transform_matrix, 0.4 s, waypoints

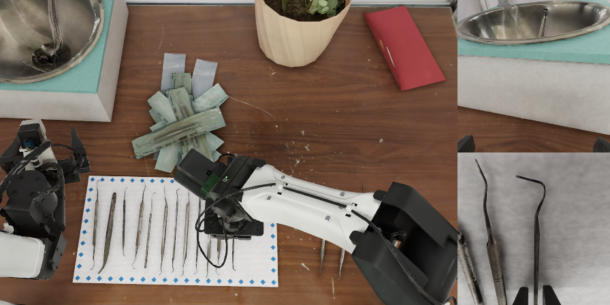R 197 -22 20, -1 0 -100, -4 -100 0, 14. L 354 327 96, 95 22 -21, 20 -97 -10, 92. Camera -2 -1 850, 40 -1 -92, -1 -100 1
right matrix: 0.999 -0.036 -0.012 0.197 -0.036 -0.999 0.002 -0.022 -0.012 -0.002 -1.000 0.020; gripper: 0.014
left matrix: 0.222 0.203 0.954 0.354 -0.052 -0.974 0.220 0.327 0.974 -0.099 -0.205 0.096; gripper: 0.092

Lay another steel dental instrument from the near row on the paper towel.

right matrix: 0.998 -0.061 -0.010 0.196 -0.061 -0.998 0.002 -0.057 -0.010 -0.002 -1.000 0.065; gripper: 0.020
left matrix: 0.222 0.203 0.954 0.354 -0.052 -0.974 0.220 0.327 0.974 -0.098 -0.205 0.097
